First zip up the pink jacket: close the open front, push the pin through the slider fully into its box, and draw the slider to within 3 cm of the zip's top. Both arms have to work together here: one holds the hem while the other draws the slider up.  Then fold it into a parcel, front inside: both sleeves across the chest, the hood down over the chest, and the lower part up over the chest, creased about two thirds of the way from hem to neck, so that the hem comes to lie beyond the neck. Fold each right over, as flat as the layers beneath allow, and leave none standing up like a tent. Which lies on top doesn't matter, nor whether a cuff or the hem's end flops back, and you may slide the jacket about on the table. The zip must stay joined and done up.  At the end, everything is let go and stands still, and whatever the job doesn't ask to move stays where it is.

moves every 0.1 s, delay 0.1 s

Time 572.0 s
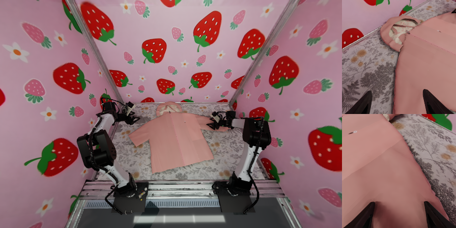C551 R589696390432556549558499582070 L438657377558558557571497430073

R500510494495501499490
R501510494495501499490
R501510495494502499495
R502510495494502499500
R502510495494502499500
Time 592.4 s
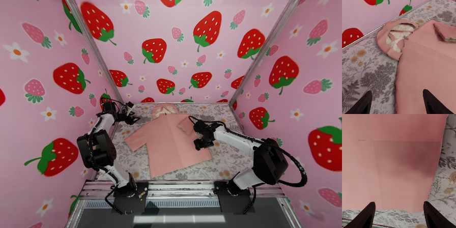C551 R558684324499600501595501530071 L438657377558558557571497430074

R509496485498502499500
R509496485498502499500
R508495485498502498500
R508495485498502498500
R507496485498502498500
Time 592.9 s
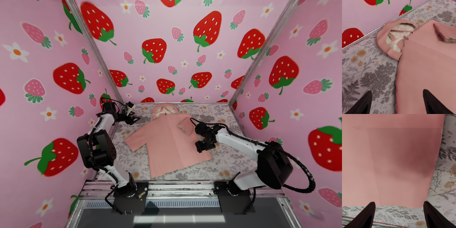C551 R560684320499600500595501530071 L438657377558558557571497430074

R507496487498502499500
R506496490498502499500
R505495492498502499500
R505495492498502499500
R505495492
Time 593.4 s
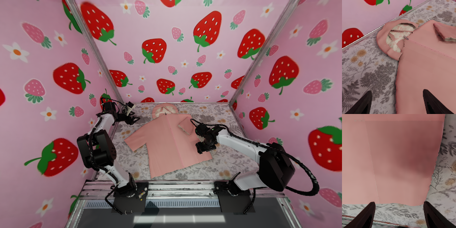C551 R560684319500600500596500529071 L438657377558558557571497430074

R505495492
R504496493
R503498495
R502500497
hold
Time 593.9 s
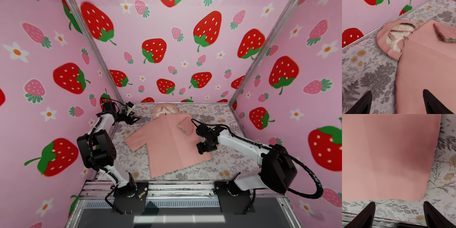C551 R562683318501600499596500528071 L438657377558558557571497430074

hold
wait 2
R501513500
R502523500
R502529501
R499522506
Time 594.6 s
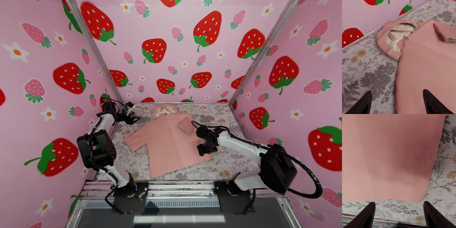C551 R563687315502600497596499528071 L438657377558558557571497430074

R496520509
R495518509
R496518507
R497514506
R497512506
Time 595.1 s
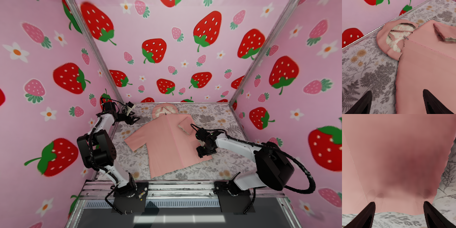C551 R563693315501600498596499528071 L438657377558558557571497430074

R497512506
R498513505
R498514504
R499515504
R499515503
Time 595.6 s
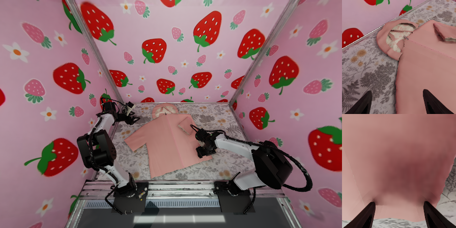C551 R563695316501600499596500528071 L438657377558558557571497430074

R499514503
R499514503
R499514503
R499514503
R499514503
R499514503
R499514503
R499514503500500500495
R499514503500500500495
R499514504500500500495
R501514504
R501514504
R500514504
R500514504500499499490
R500514504500500499490
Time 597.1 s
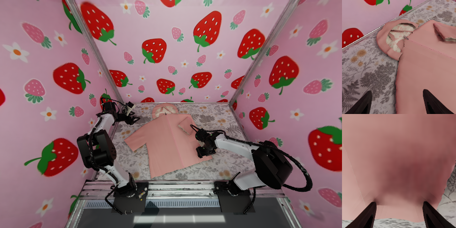C551 R562695316499600498596501528065 L438657377558558557571497430074

R502514504500500498493
R504514505501500497500
R504514505501500497500
R504514505501500497500
R504514505501500497490
R504514505501500497490
R505514505501500497493
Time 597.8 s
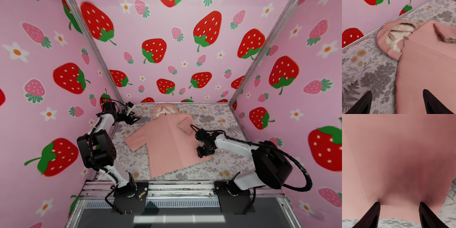C551 R562696316499600498596502528053 L438657377558558557571497430074

R502509504
R500504504
R500504504
R500504504501499499490
R501504504501499499490
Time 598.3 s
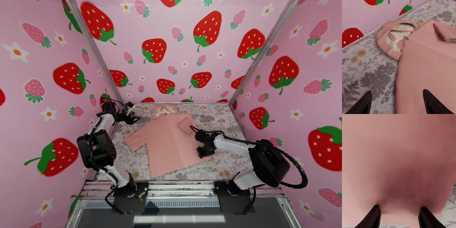C551 R562697316500600498596501528049 L438657377558558557571497430074

R501504504500499499493
R499504503
R499504503
R499504503
R499504503500499500489
R499504503500499500489
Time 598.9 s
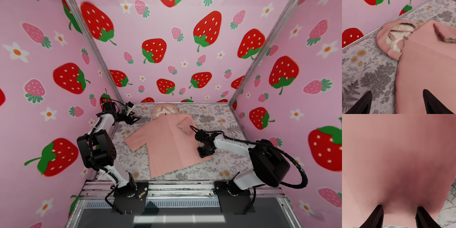C551 R563697316501600498596500528043 L438657377558558557571497430074

R498504503500499500492
R498504502
R498504502
R498504502
R498504502500500501489
R498504502500500501489
R498504502500499501490
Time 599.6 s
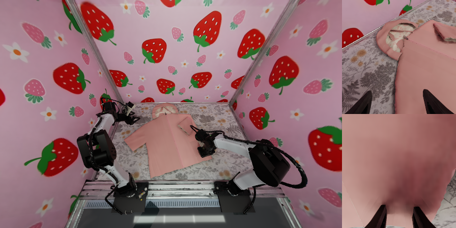C551 R563697316501600498596499528036 L438657377558558557571497430074

R498504502500500501491
R498504502500500500491
R498504502
R498504502
R498504502
R498504502
R498504502
R498504502
R498504502
R498504502
R498504502
R498504502
R498504502
R498504502
R498504502
R499503502
R499502502
R499501501
R499499501
R500498500
R500497500
R500497500
R499498501
R499498501
R499498501
R499498501
R499498501
R499498501
R499498501
R502495505500498501490
R504491508
R508492515500495501490
R510492521500493501490
R513492529501490501490
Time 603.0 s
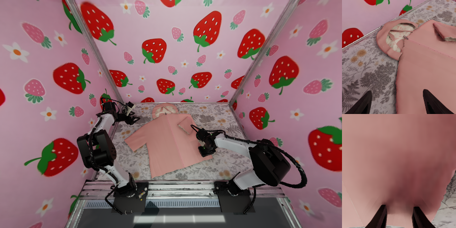C551 R566697320501600498595499531036 L438657377558558557571497430074

R514493533501488501490
R517493539501485501490
R518493542501484501490
R513494534501486501490
R512494533501484501490
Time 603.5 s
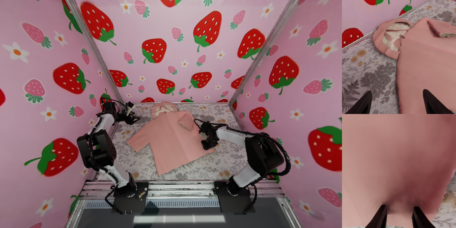C551 R574697333501600498591500541036 L438657377558558557571497430074

R514493535501483501490
R512493532500484501490
R514494535500483501490
R514494535500482501490
R511494530499484501490
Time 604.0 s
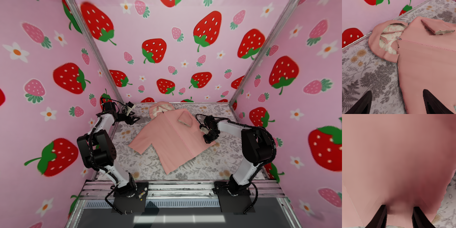C551 R579697347501600499584500555036 L438657377558558557571497430074

R512494531499483501490
R513494533499482501490
R510495526499484501490
R511495530499485501470
R512495531498483501473
